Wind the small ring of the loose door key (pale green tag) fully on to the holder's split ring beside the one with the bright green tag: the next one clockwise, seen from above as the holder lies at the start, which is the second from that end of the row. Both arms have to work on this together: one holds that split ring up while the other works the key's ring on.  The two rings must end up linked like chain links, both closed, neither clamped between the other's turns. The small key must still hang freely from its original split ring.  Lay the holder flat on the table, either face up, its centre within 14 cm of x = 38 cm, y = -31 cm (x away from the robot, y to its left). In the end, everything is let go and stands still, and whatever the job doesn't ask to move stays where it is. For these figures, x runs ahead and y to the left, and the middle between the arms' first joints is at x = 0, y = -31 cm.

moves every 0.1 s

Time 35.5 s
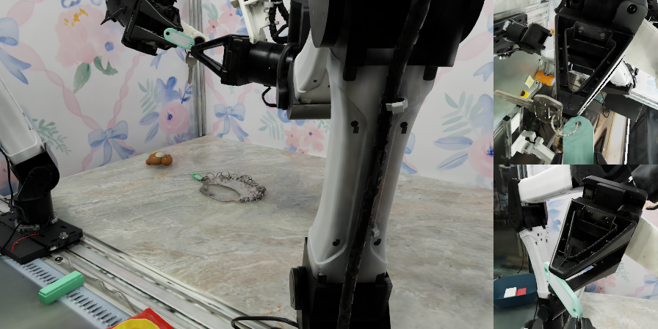C518 R475505410408489537537501593002 L469500409560527425542409500019

R500503496490498477499 L499501499
R500507496489499476499 L499504499
R500508495489499476499 L499505499
R501508493489500476499 L499505497
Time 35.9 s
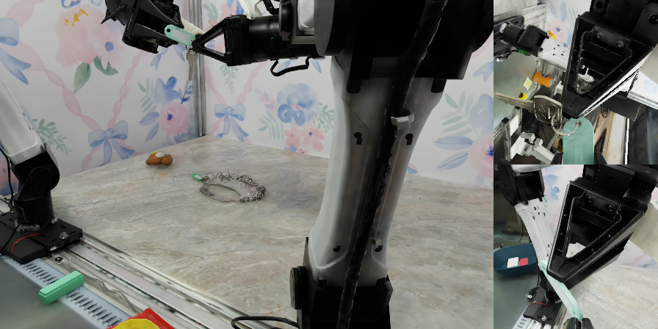C518 R476504410408513536537502593002 L469499409561527425540408500019

R500509494490499475499 L499506497
R500509494491499475499 L498506497499500503490
R499509494494498482514 L498506497499500503490
R499510493497498489512 L498506496499500503490
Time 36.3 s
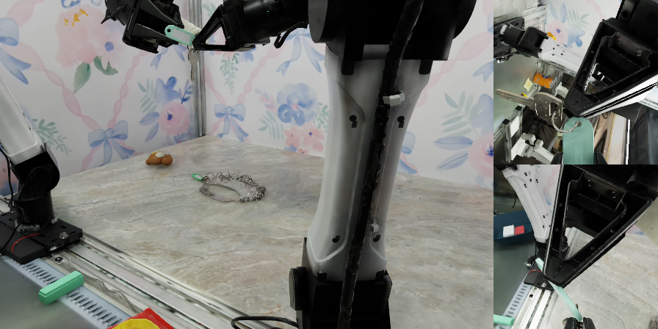C518 R477504411413535536538501592009 L469500409561527425541409500019

R499509493498498495508 L498506496499501503490
R498506493497498498500 L499503499
R497502494498498500500
R496500495499497501500
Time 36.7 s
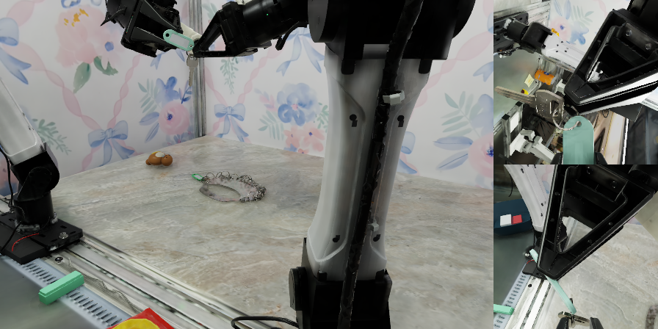C518 R477506410415540535539501592013 L468501409559528425543410501019

R496499496502497508500
R497498497505498515500
R498498497507498521500
R498489497511498525500
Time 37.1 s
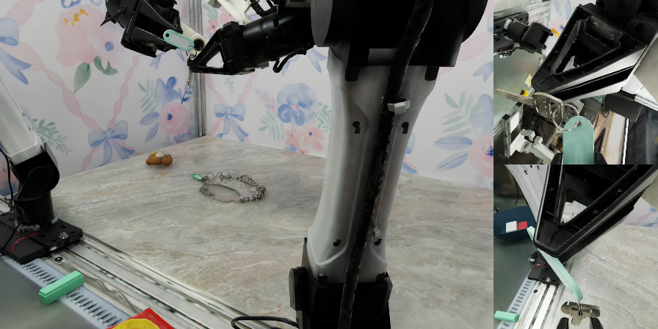C518 R476512409412531535538506592013 L468501409559528425543410501019

R499478499516498526500
R498473498518498526500
R499471498518498526500
R500470496519498526500
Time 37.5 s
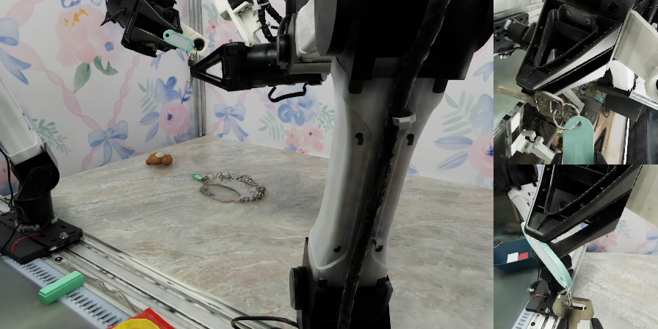C518 R475513410408508538539508592013 L468501409559528425543410500019

R501472494519498527500
R501477494519498528500
R502482492515498523500
R503481489513499518500
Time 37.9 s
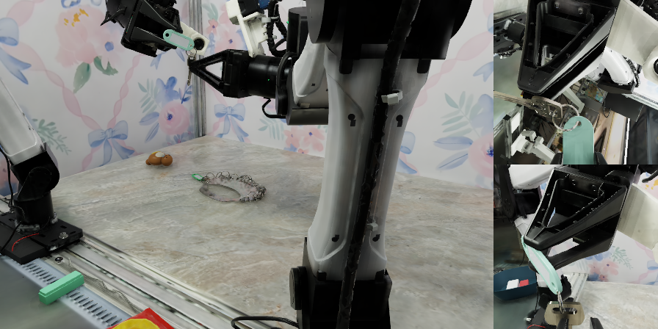C518 R475512412408489537536507593013 L468501409560528425542409500019

R503478487512500513500
R503477488510501508500
R502483491507501505500
R502491495503501504500
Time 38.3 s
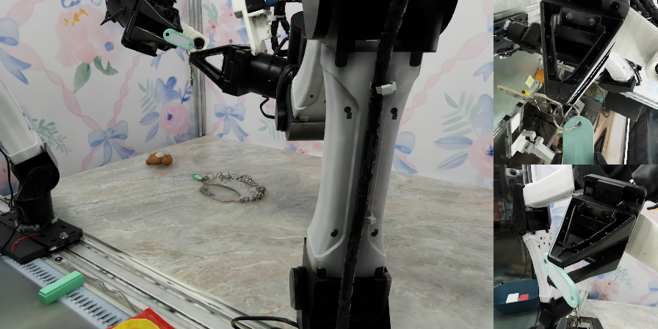C518 R475508410408480535535501594013 L468501409560528425542409500019

R502494497501501503500
R502496498501502503500
R502499499
hold
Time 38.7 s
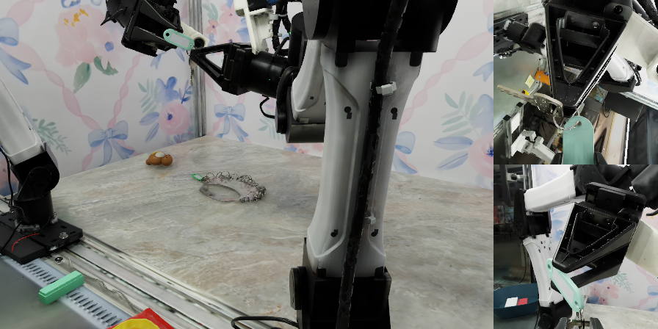C518 R476507409409477535536501593013 L468501409560528425542409500019

hold
hold
hold
hold
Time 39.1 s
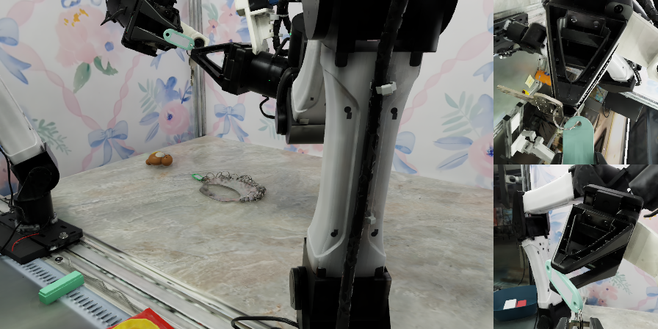C518 R476507409410476536537502593013 L468501409560528425542409500019

hold
R500499499
hold
R500499500500500500487
R500499500500499500487
hold
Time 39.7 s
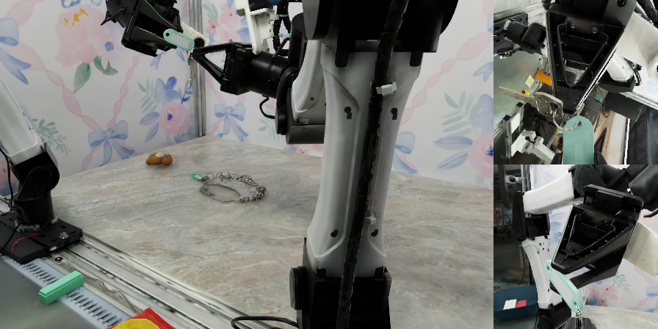C518 R476507409410476536537502593002 L468501409560528425542409500019

hold
hold
R500499500498500493498
R500499500495500486498
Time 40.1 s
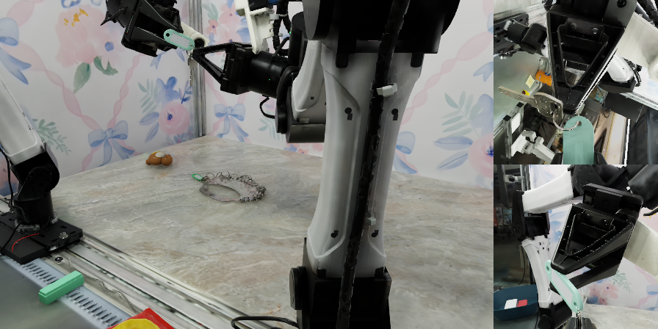C518 R476507409410477536537503593002 L469501409560528425543410500019

R500499500493499480498
R500500499492498477498
R500504499491498476498 L500504500
R500508499490499476498 L500506500500499503490
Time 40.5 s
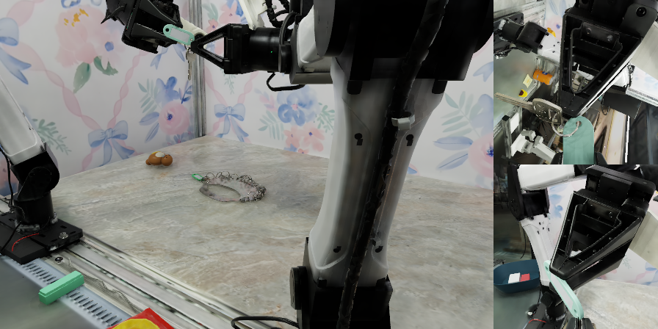C518 R475504409407500536536502593002 L469499409560526424540408500019

R501508499490500475498 L499507501500499503490
R502508497490500474498 L499506500500499503490
R501509497490500474498 L499507499499499504490
R501510496491499474498 L499508499499499504490
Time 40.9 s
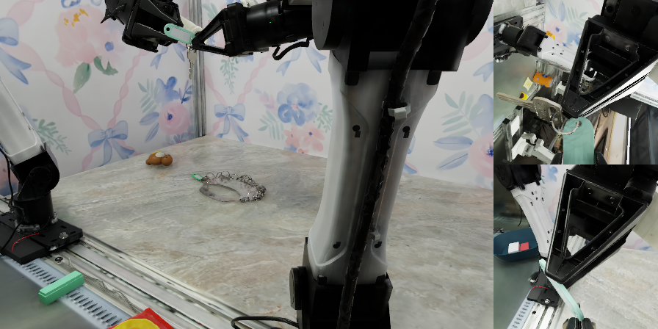C518 R476503410410526536538504593002 L469499409561526425539408499019

R501511497495499481514 L499508498499500504490
R500510496497498488511 L499508498498500504490
R500510496498498494508 L499507498498500504490
R500508497498498497500 L499503499
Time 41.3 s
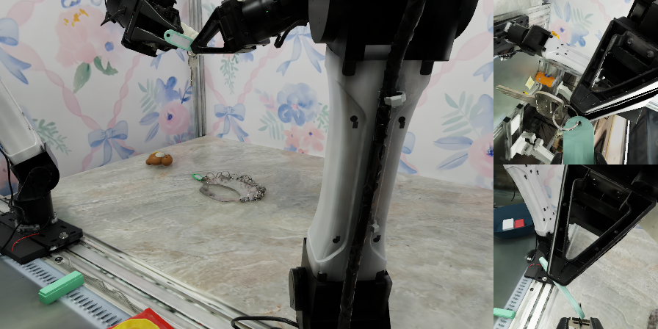C518 R477505409414538535538501592013 L469501409560528425543410500019

R499504498
R498502499 L499498499
R498501500502498507500 L499498499
R498500500505499514500 L500498499
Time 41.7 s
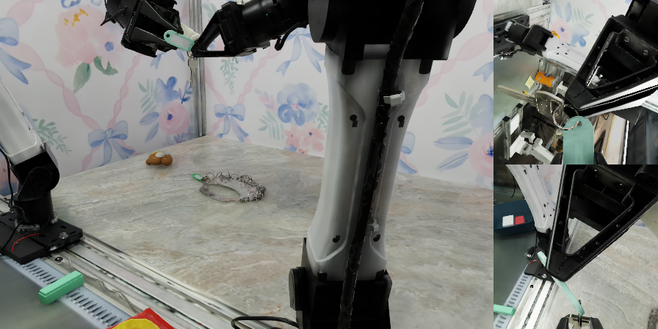C518 R476507409414538534538501593013 L469501409560528425544410501019

R499499499507499521500 L500498499
R499490497511498524500 L500498499
R499479499515498526500
R498474498518497526500
